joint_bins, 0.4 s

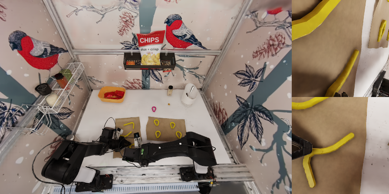R joints 81 105 66 -37 31 63, 154 43 61, 54 10 -84, 20 -98 1, 0. L joints -18 84 17 13 46 -45, 203 107 28, 16 -80 -58, 11 -57 81, 0. Camera -112 35 858, 67 -7 -74, -8 -100 2

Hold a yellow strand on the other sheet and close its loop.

108 140 140 141 123 107 0 124 130 129 132 126 124 0
